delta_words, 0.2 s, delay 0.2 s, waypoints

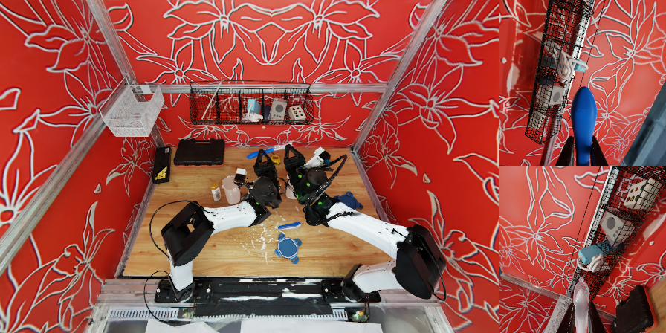R 140 509 513, -19 -16 97, 28 94 21, 14. L 45 537 515, -15 -19 97, -29 -93 -22, 13. Camera 873, 0 76 65, 100 0 0

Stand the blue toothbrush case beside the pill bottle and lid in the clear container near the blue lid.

R left 6 down 6 near 3 cw 1 tipright 1 close 4 L left 3 down 6 away 1 tipnear 3 ccw 3 close 5
